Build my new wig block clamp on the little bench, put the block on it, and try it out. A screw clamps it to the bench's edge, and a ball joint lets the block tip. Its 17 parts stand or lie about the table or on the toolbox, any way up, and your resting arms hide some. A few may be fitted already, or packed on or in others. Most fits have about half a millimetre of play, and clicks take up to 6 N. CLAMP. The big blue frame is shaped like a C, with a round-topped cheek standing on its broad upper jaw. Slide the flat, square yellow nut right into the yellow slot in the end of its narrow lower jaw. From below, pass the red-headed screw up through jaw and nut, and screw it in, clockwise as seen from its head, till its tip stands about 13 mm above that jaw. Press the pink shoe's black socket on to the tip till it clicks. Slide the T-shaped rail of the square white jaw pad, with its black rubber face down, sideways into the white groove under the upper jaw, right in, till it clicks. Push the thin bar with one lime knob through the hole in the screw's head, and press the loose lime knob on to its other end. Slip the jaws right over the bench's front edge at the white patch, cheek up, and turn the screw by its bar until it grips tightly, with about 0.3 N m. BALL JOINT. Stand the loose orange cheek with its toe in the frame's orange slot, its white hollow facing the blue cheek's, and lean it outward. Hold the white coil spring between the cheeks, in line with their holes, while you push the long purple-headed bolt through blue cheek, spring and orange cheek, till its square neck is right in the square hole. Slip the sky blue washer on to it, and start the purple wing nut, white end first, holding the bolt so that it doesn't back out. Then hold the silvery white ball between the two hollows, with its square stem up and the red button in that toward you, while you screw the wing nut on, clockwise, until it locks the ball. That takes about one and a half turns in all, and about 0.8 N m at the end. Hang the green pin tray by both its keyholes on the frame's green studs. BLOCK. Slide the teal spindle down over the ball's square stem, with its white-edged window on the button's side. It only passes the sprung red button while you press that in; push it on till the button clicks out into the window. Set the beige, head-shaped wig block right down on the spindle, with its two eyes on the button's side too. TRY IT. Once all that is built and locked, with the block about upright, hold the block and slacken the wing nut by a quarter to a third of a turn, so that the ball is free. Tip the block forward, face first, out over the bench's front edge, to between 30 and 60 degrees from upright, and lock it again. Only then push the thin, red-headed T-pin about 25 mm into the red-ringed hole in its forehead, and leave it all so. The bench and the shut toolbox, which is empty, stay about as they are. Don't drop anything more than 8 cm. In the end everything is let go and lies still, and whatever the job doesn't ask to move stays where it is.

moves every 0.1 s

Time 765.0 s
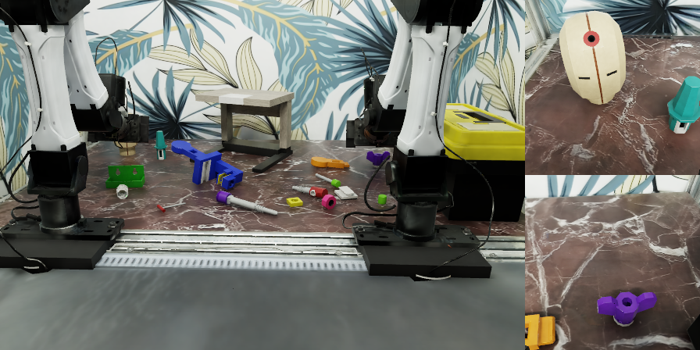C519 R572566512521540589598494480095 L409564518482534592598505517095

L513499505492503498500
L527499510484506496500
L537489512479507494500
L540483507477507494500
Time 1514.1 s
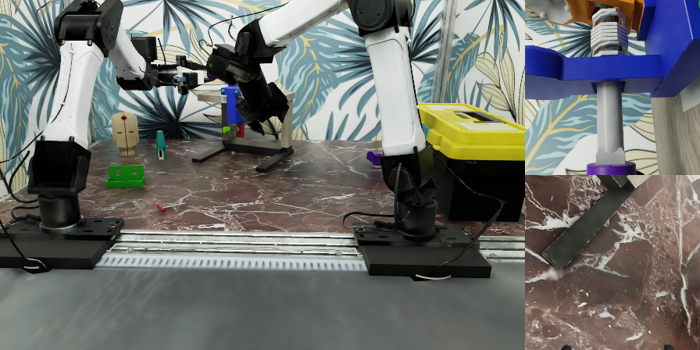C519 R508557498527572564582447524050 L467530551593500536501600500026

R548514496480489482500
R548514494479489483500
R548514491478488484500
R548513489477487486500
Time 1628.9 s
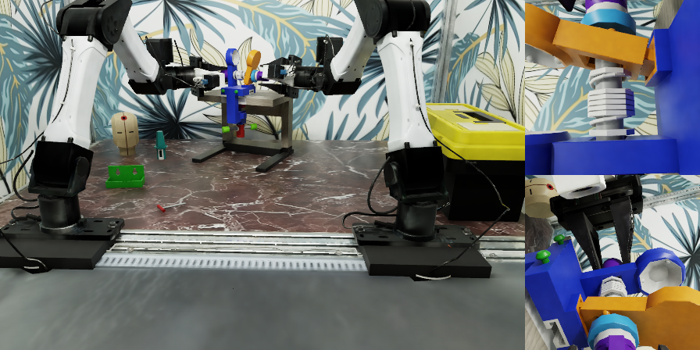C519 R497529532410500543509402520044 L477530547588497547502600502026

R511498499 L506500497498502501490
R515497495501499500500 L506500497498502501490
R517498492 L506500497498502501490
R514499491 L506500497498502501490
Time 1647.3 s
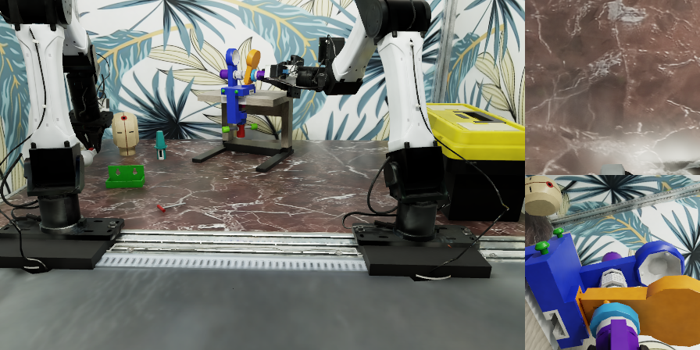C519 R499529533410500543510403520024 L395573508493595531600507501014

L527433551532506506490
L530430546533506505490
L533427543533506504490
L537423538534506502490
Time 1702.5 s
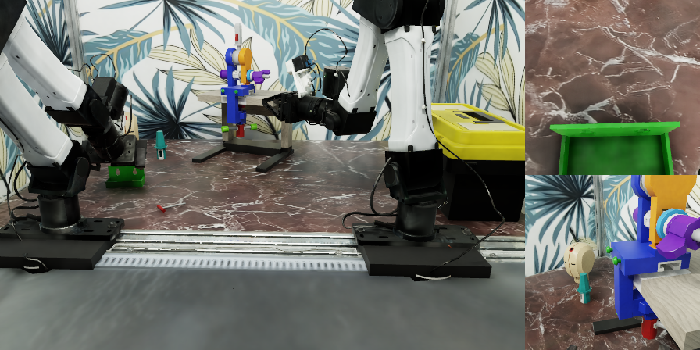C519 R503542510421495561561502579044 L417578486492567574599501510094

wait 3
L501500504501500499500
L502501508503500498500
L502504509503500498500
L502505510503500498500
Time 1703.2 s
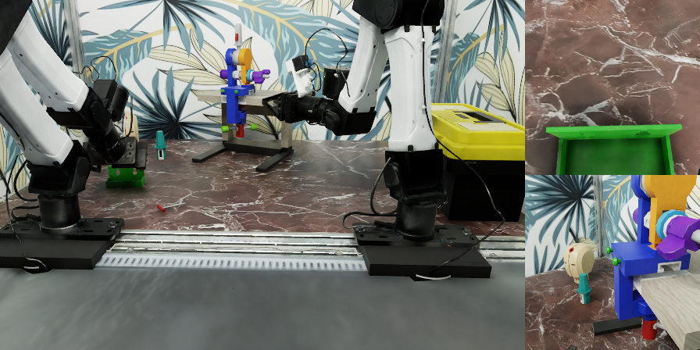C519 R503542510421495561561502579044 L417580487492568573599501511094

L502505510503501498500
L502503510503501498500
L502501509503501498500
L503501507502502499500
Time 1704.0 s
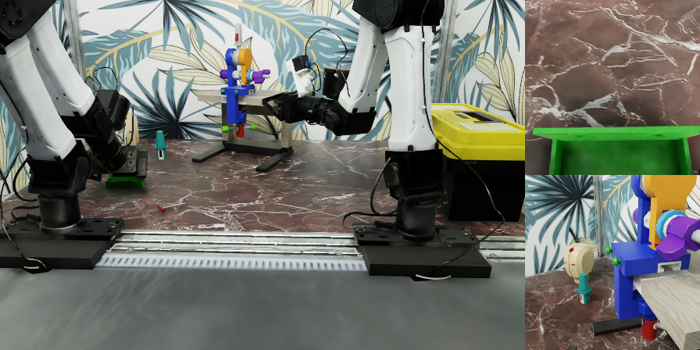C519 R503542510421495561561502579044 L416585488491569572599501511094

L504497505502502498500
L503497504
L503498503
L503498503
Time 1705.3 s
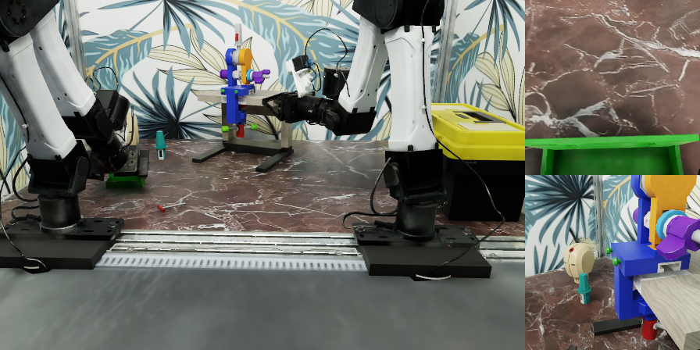C519 R503542510421495561561502579044 L417585489494568573600499510094

L500501505
L499503503
L498504501
L498506499
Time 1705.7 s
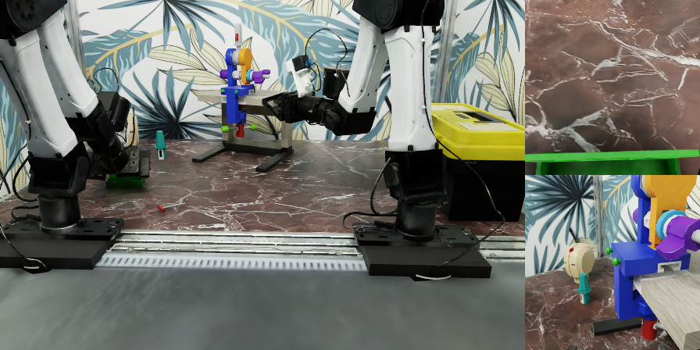C519 R503542510421495561561502579044 L417585491494566575600499510094

L498507498500499502500
L498509498
L498509498499499502500
L497506497
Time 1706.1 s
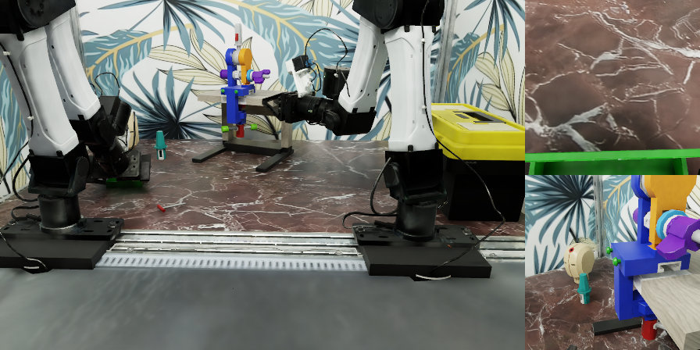C519 R503542510421495561561502579044 L417588491493567574600499510094

L497502497
L497501498
L497501497
L497502497
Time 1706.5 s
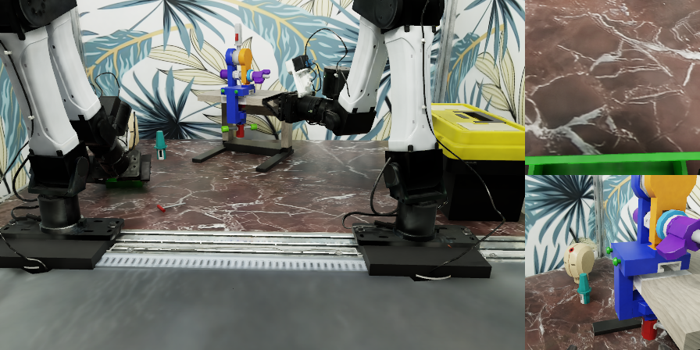C519 R503542510421495561561502579044 L417588491494567574600499510094

L497502496
L497502497
L498501498
hold
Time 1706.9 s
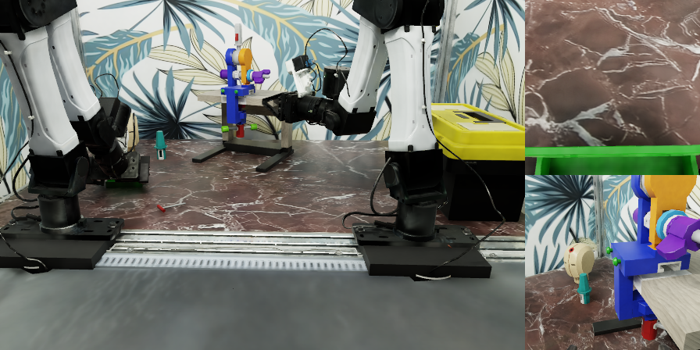C519 R503542510421495561561502579044 L416588490491567574599500511094

hold
hold
hold
L501500499500501500476
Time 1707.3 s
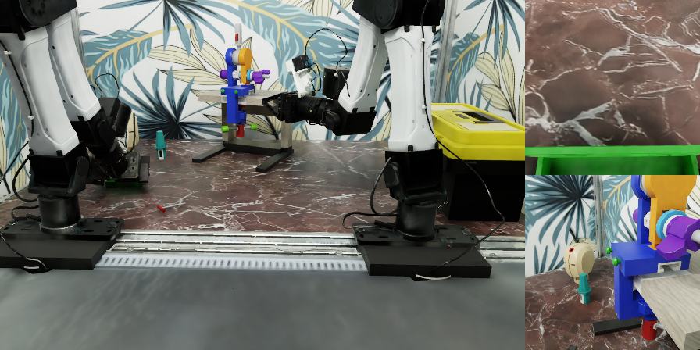C519 R503542510421495561561502579044 L416588490491567574599501511089

L500500500500501500476
L500500500500500500487
L501500500500500499487
L500500500500500499487
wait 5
L501501495497501500490
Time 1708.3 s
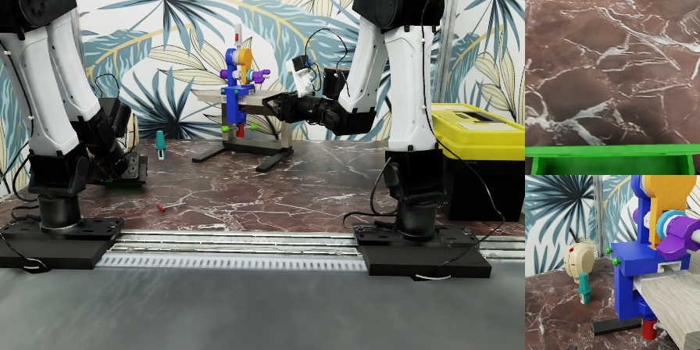C519 R503542510421495561561502579044 L417588490492567574599501511084

L500501491495501501490
L500495490494501501490
L499490491495500501490
L506478500495503501490
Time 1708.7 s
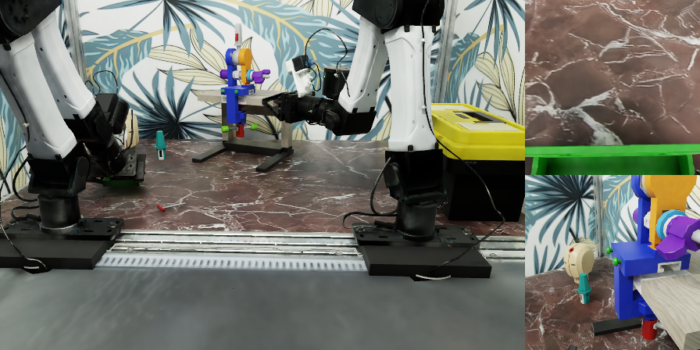C519 R503542510421495561561502579044 L416586488492569572599501510084

L514467510496505501490
L527459524498509500490
L535459531498511500490
L541465533497512500490
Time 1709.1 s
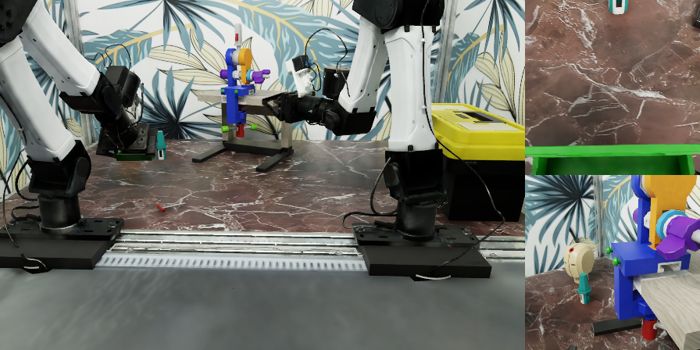C519 R503542510421495561561502579044 L425572497500567574600500501084

L544468534497513501490
L541473529497512501490
L537477525498511501490
L534479522498510501490
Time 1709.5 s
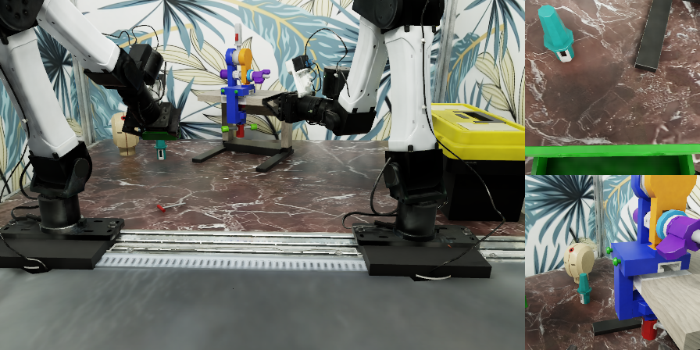C519 R503542510421495561561502579044 L439562506509568573599499488084

L523488514498507501490
L525486514498507501490
L528485515499508501490
L536480520499510501490
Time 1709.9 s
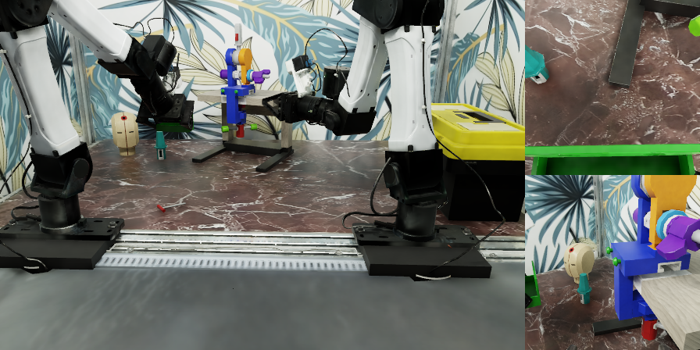C519 R503542510421495561561502579044 L445559510513569571598500482084

L527483515500507501490
L527484514500507501490
L529485513500508501490
L535483517500509501490
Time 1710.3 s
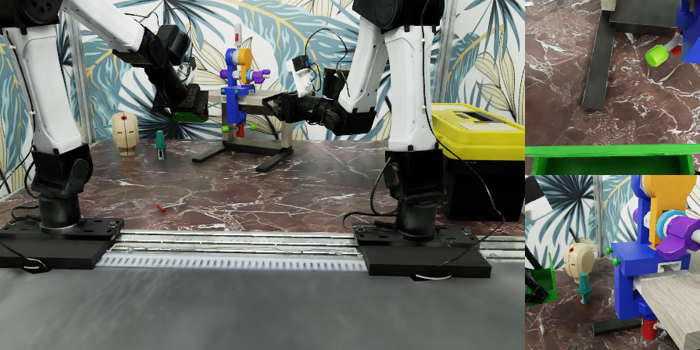C519 R503542510421495561561502579044 L456553515520568570596500473084

L536481517501509501490
L533483514501508501490
L523489510500506501490
L520492508500505501490
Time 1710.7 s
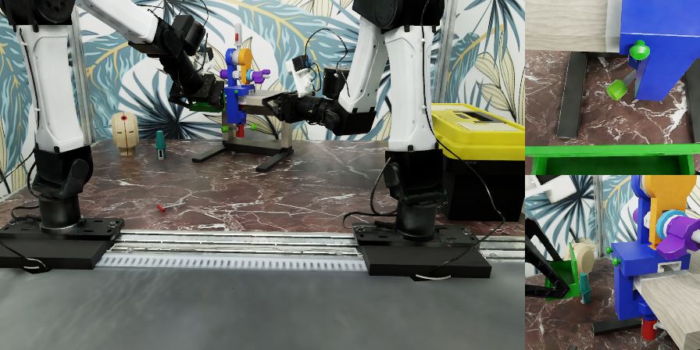C519 R503542510421495561561502579044 L465548519526567570594500466084

L518493508500504501490
L520491508500504501490
L515492507501503500490
L513493506501503500490
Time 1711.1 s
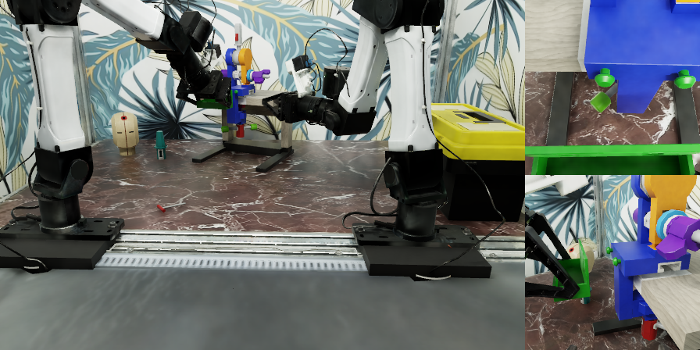C519 R503542510421495561561502579044 L470546520528567569593500463084

L511495506
L513494507501503501490
L514493507501503500490
L514493507501503500490
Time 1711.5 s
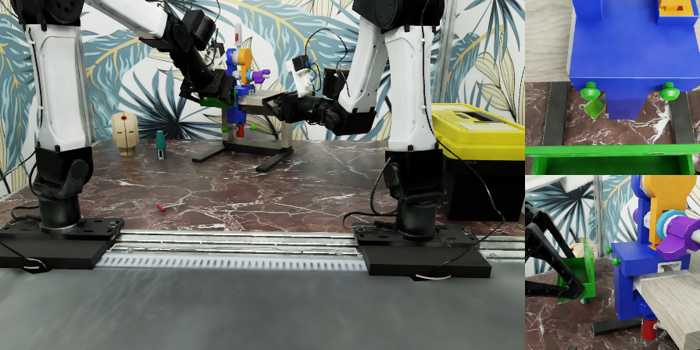C519 R503542510421495561561502579044 L472545521529567568592500461084

L513494507
L512495506
L509496505
L506497504
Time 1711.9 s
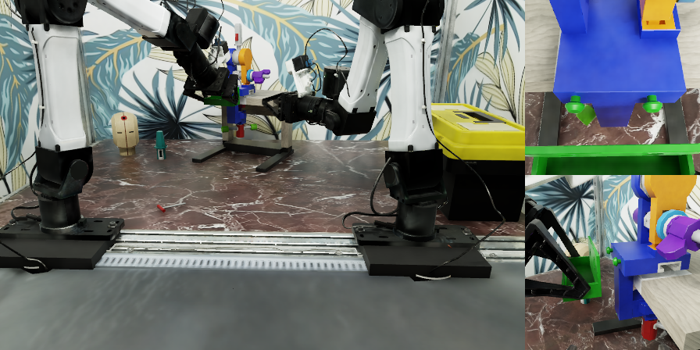C519 R503542510421495561561502579044 L474545521530567568592500460084

L505497505
L505497505
L505497505
L504498504
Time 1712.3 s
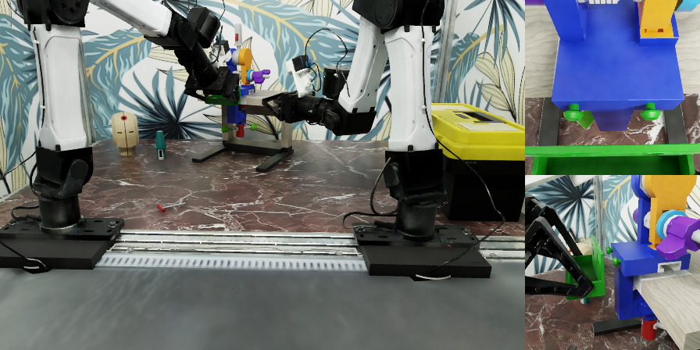C519 R503542510421495561561502579044 L475544522530567568592500460084

L502499502
hold
hold
hold
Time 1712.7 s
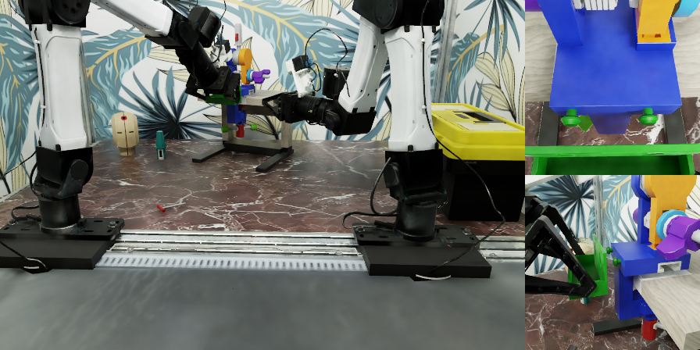C519 R503542510421495561561502579044 L475544522530567568591500459084

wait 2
L500500502
L500500505
L500500507500500501490
L500501507
L499501505
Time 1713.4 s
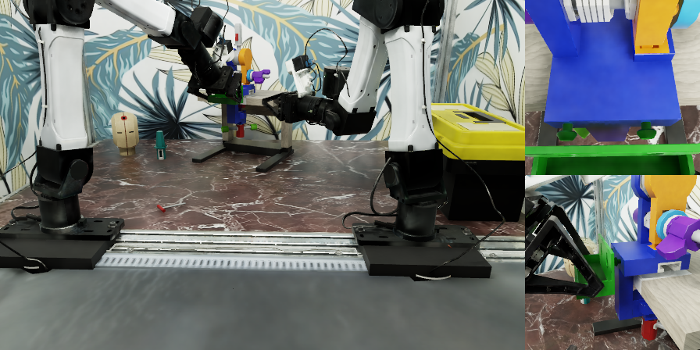C519 R503542510421495561561502579044 L476544524530567568591501459084

L499501502
hold
L498500501
L498500501
L498500501
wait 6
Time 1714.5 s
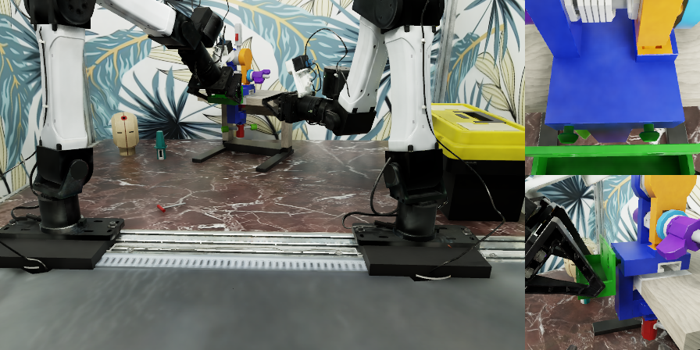C519 R503542510421495561561502579044 L476544524530567568591501459084

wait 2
L500500501
hold
L500499502
L501499503499500500490
L501499504
L502501504
L501502503
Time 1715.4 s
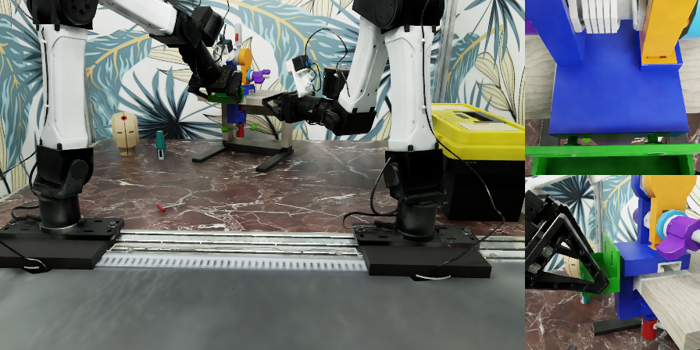C519 R503542510421495561561502579044 L476544525530567568591501459084

L502501503
L502500504
L502500504
L501500503
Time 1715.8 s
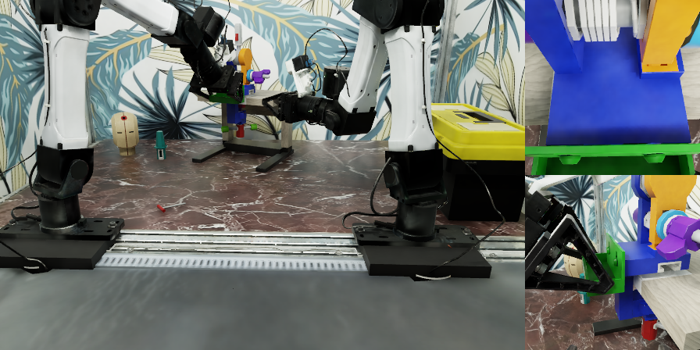C519 R503542510421495561561502579044 L477544527530567567591501459084

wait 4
L501501501
L501502501501500499490
L502504501
L502505501
L502507501
L502508500
L502510500
L502511500
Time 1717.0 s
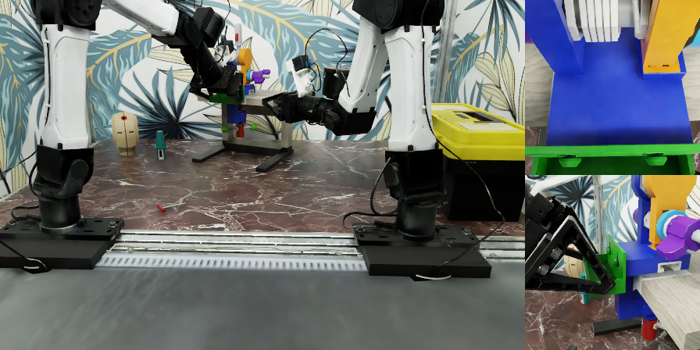C519 R503542510421495561561502579044 L477545527530567568591501459084

L501510500
L502508500
L501508500
L501507500
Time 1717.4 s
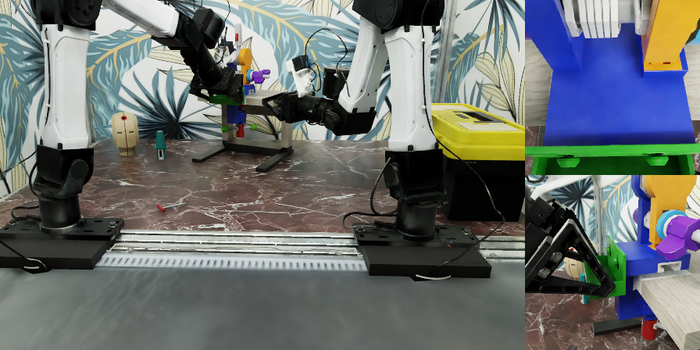C519 R503542510421495561561502579044 L477545527530567568591500459084

L501507500
L501506500
L501504500
hold
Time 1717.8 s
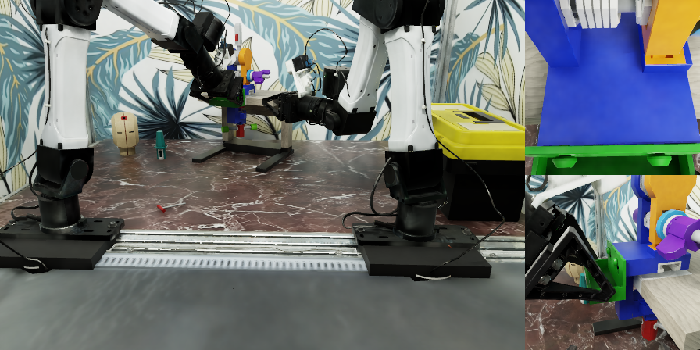C519 R503542510421495561561502579044 L477546527530567568591500459084

hold
L501502500
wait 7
L501502500500500500514
L501501500500500500512
L501502500500500500509
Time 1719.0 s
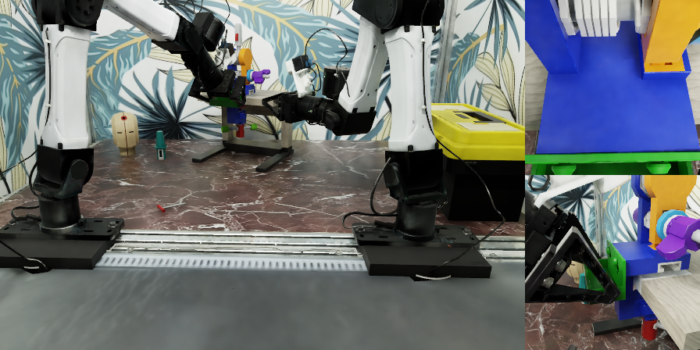C519 R503542510421495561561502579044 L477546528531566569591500459094

L499502497
L498502497
L498501497
L496501491
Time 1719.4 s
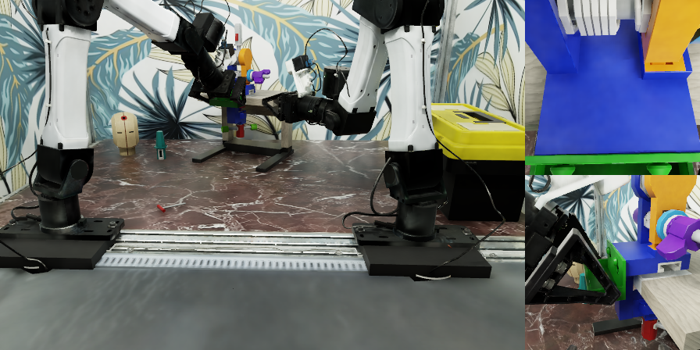C519 R503542510421495561561502579044 L477547528531566569591500459094

L494500485
L488495475498499502500
L485482469499499501500
L483466467502499499500
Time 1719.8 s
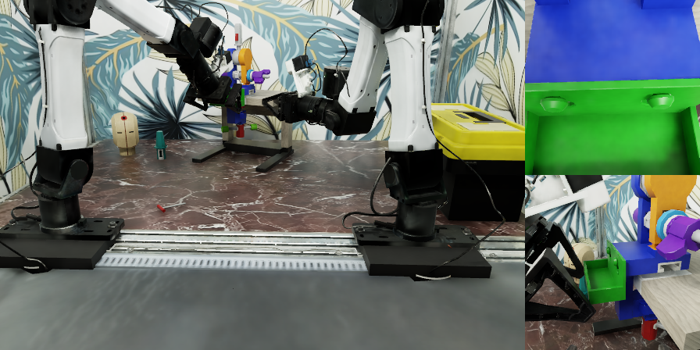C519 R503542510421495561561502579044 L475550522529570565591501458094

L480459468504498498500
L475474485509494496500
L472492500512491495500
L470513509512490495500
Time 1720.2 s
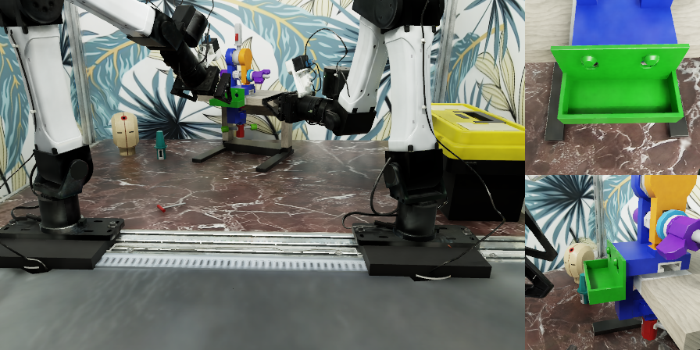C519 R503542510421495561561502579044 L468545514530565570592500460094

L469518515513489495500
L472510517515489494500
L473502516517490494464
L472499515518490493464
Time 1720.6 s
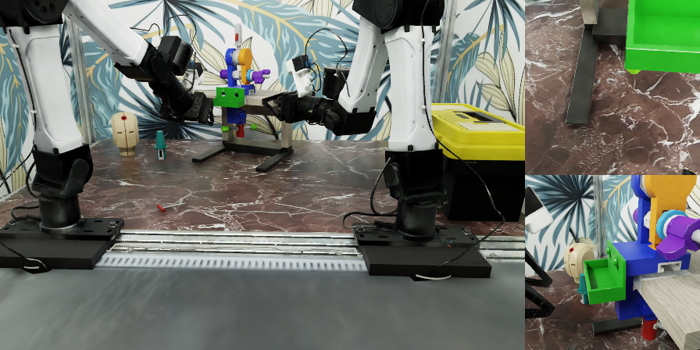C519 R503542510421495561561502579044 L458558515524560576595501470068

L469500512518490494481
L466500513519489495500
L465497516520488495500
L471493517519489496500
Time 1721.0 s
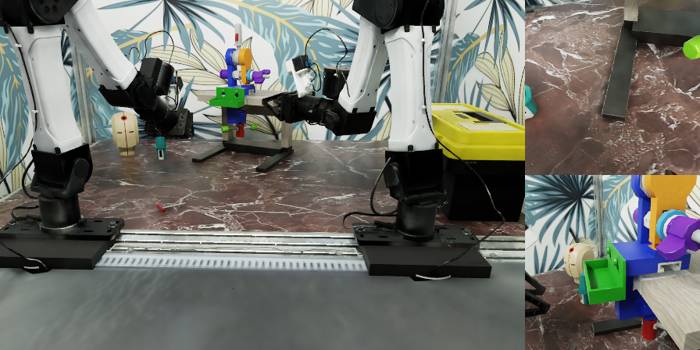C519 R503542510421495561561502579044 L447565516517551584598500480058

L472494525518489497500
L473493532517488498500
L473493534516488498500
L471494534517488498500
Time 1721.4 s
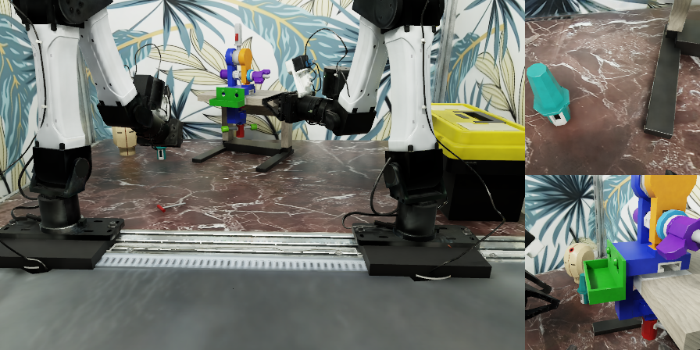C519 R503542510421495561561502579044 L438570523508543590600500491058

L470491536519488498500
L473489534519488498500
L477494532519490498500
L480497530521491497500
